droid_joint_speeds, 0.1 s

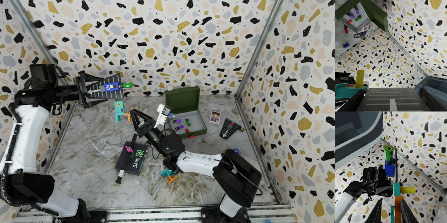R joints 53 95 50 73 5 52, 296 60 384, 60 64 48, 70 -13 -71, 27. L joints 3 92 108 -55 57 -103, 380 190 425, 47 -82 -33, 74 17 65, 77. Camera -119 -55 884, 64 -2 -77, -3 -100 0

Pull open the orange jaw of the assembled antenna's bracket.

[0.01, -0.04, -0.01, -0.06, -0.02, 0.02, 0.70, 0.00, 0.00, 0.00, 0.00, 0.00, 0.00, 0.62]
